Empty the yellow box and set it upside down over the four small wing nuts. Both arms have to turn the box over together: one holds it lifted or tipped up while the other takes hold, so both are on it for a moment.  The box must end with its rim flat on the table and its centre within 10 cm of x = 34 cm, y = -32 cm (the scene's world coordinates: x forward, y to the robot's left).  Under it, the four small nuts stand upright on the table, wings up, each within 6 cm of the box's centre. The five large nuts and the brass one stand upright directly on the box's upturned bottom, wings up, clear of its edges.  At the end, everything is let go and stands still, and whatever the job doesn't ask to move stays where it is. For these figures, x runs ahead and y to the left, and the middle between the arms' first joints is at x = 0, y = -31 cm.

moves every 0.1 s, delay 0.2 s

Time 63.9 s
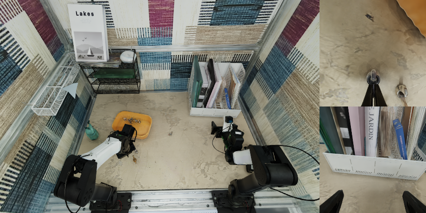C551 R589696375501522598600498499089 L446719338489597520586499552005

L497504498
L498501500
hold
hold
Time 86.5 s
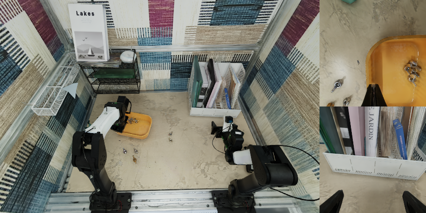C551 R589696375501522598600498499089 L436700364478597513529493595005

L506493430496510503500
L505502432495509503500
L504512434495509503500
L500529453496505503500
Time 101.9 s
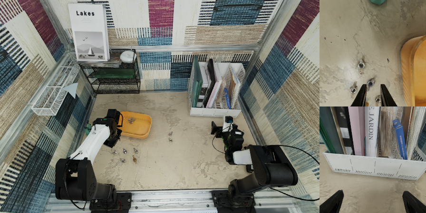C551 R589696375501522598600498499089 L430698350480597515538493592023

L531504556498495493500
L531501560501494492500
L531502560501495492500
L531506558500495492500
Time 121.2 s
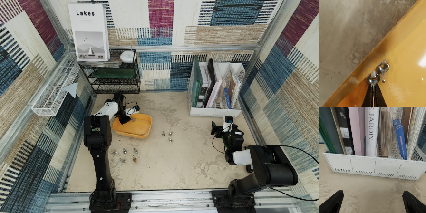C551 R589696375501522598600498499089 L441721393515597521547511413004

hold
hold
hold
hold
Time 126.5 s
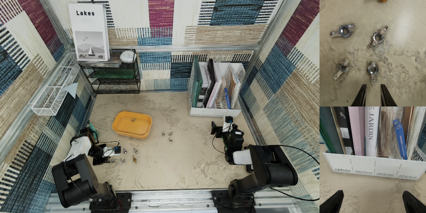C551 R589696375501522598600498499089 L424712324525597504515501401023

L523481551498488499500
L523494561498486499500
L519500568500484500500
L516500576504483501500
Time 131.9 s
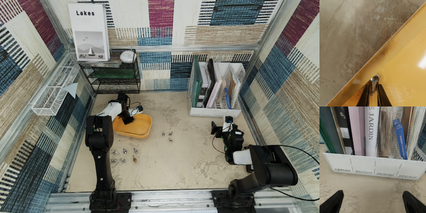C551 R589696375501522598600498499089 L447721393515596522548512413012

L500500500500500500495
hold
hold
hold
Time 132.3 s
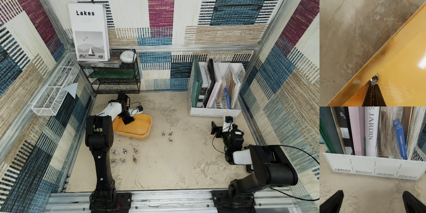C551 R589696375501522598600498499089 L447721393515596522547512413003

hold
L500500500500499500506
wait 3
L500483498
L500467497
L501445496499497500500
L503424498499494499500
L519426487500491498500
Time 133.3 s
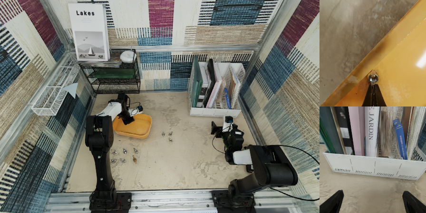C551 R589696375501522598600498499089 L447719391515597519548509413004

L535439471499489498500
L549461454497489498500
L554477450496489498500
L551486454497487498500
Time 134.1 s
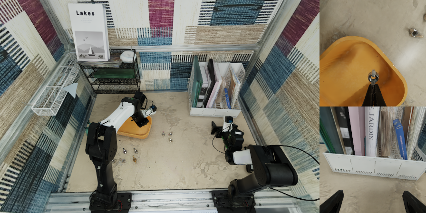C551 R589696375501522598600498499089 L474703372515598513560502420004

L550481469503484497500
L545492472503484497500
L540503475503485497500
L523520486504487497500
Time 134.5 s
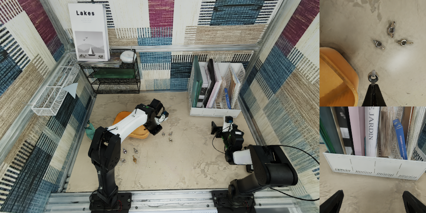C551 R589696375501522598600498499089 L495702358515598512568499426004

L511530498505490497500
L503532508506493497500
L502531514507495497500
L503524516507496497500
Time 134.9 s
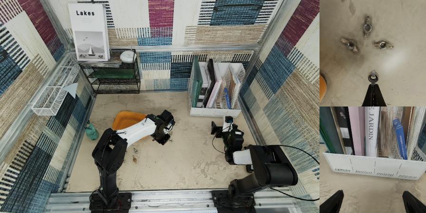C551 R589696375501522598600498499089 L500714350513598511573498432004

L503518515506497498500
L502506514506498498500
L501499513505498499500
L499498510504498500500
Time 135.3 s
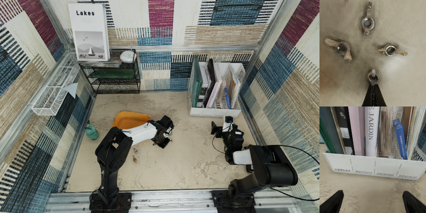C551 R589696375501522598600498499089 L501721351515598513574498433004

L497498509503498500500
L497498508503498501500
L497498507503499501500
L497498506
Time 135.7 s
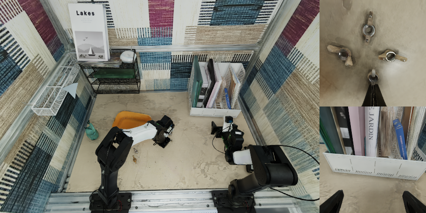C551 R589696375501522598600498499089 L501722352516598515574498433004

L497498505
L498498503
L500498502
L501498500
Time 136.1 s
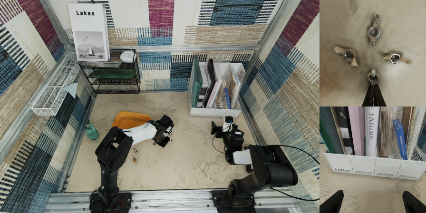C551 R589696375501522598600498499089 L500722354515597517575500434004

L501498500
L501498500
L501498500
L501498500
L501498500
hold
L501498500
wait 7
L501498500500500499515
L501498500500500499515
L501488500500500500510
L500478500
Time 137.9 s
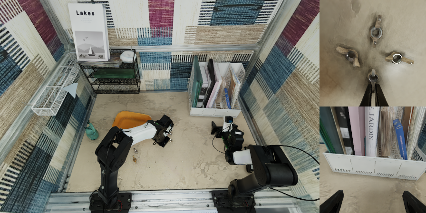C551 R589696375501522598600498499089 L500722354514597517575501434012

L500456502506493498500
L498438503512487497500
L486438516517479496500
L476447531520475496500
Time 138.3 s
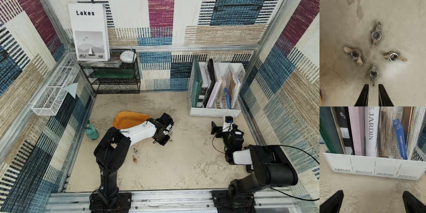C551 R589696375501522598600498499089 L500715354515597520576501435017

L462472546520473497500
L453490557519472497500
L451502559519474497500
L455506558519476496500
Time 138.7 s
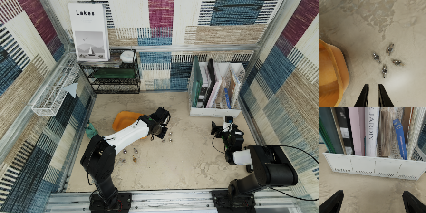C551 R589696375501522598600498499089 L495699363514590541588508452017

L474503541515484497500
L489501526511491497500
L498504513506495499500
L500508506503497499500
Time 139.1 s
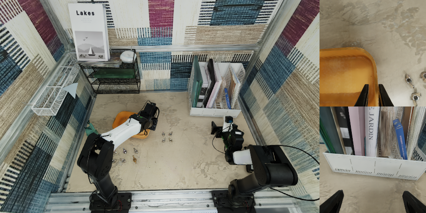C551 R589696375501522598600498499089 L481698379506582558596511474017

L499510503501497500500
L499510502
L498509501
L499507501
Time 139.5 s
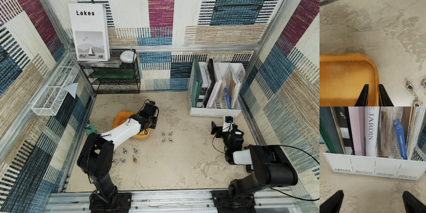C551 R589696375501522598600498499089 L481699380506580560596511476017

L499504500
hold
hold
hold
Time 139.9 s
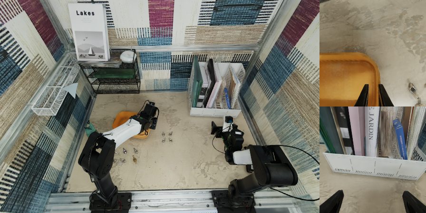C551 R589696375501522598600498499089 L481700380505580560597512477017

hold
L502509500499500500519
L503518501499500500519
L503525500499500500511
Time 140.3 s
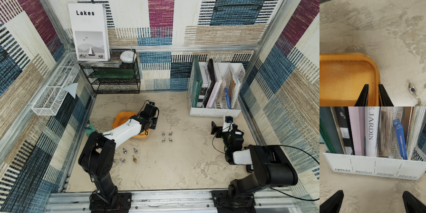C551 R589696375501522598600498499089 L481701380505580560597511477026

L503528500
L503524501
L504521504
L504512504503500499500
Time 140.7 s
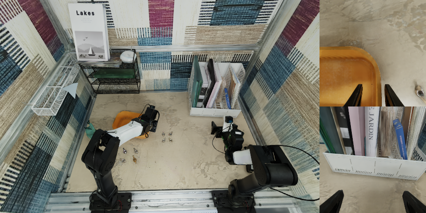C551 R589696375501522598600498499089 L481709379503582558597512477036

L504504504503500499500
L504497504503500499500
L503495504
L502497502
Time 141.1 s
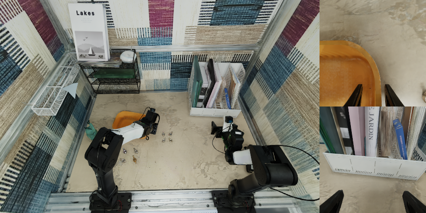C551 R589696375501522598600498499089 L481714380503581558597512478036

L502498501
L501498500
hold
L500499500500500500464
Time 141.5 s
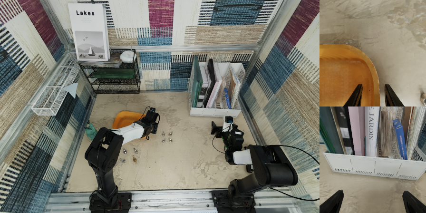C551 R589696375501522598600498499089 L482714380504580560597512478036

L500499500500500500464
L500499500500500500485
hold
hold
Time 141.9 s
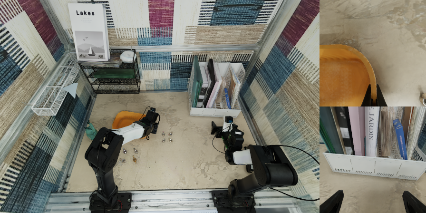C551 R589696375501522598600498499089 L482714380504580560597512478005

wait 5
R485495492501497501500 L501477501499500497496
R471489485502493501500 L501455502499499495496
R459484478503491501500 L505435505498496487496
R458483476503491502500 L508419508499494480497
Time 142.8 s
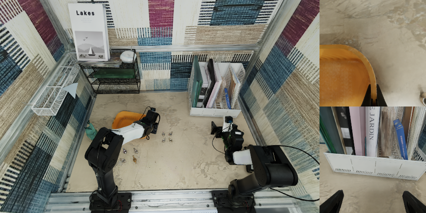C551 R585695374498521598600498503089 L482712380504582557597511478005

R460487475502492502500 L508417509498491473497
R463492475500493502500 L507425505495489470497
R463494475499494502500 L509435501494489468497
R464493476499494502500 L511439499494489466497
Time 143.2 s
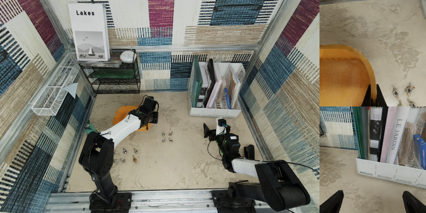C551 R571687367485514598599498515089 L485690385516579560598493484005

R465494477499494501500 L511439498496490465497
R466495477499495501500 L510436500498489464497
R466495477499495501500 L510436500501489463497
R466493478500495501500 L510436500503489462497
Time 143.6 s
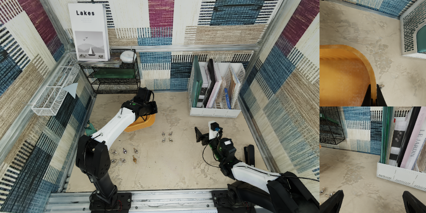C551 R554681358471510595596500529089 L488673386533574558591459500005

R466489480501495501500 L511439500506489462497
R464485482502495502500 L511442501508489462497
R461482487503495503500 L510451499509489462497
R458482491504495503500 L509455499510489461497
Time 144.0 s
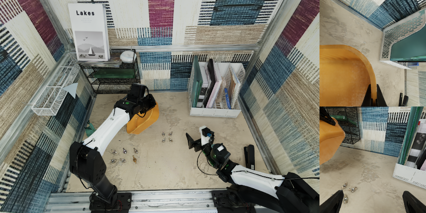C551 R540680350460509591591500540089 L490659386547561564572432512005

R456485498504494503500 L510459498513489461497
R454483502505494504500 L511457497515489461497
R453481508506493506500 L512457495518488461497
R450481510507492506500 L513455493521488461497
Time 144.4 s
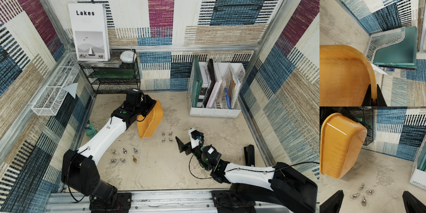C551 R525678347451509587587499549089 L491658384553544572545413520005

R466484507506494505500 L508456497519490470497
R481485502505496505500 L502454501517493478497
R493485499504498504500 L497453505515496485497
R495487499504498504500 L497460503513498490497
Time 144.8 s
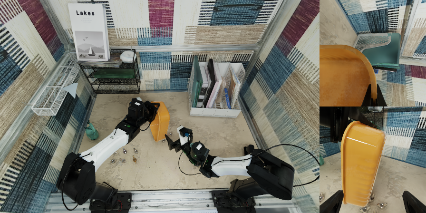C551 R514677350447506585585500553089 L495657381554527579523404517005

R495490499503498502500 L497469500510499493497
R495491499503498502500 L498474499508499495497
R496494500 L498477498507500496497
R497496500 L498483499506500497497
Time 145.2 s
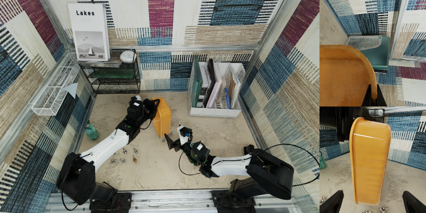C551 R513675350446502584584500554089 L495651382554517583514402511005

R498499500 L499491500503500499497
hold
R500502500 L500503500
L500503500
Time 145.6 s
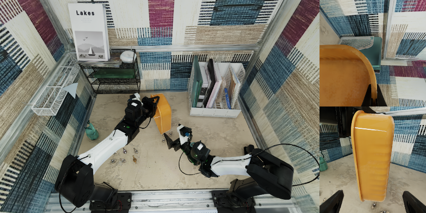C551 R513674350445500584584501555089 L494646382554511584511401505005

L501503500
L501503500
L501503500
L500503500
L501503500
L500503500
L500502500
L500502500
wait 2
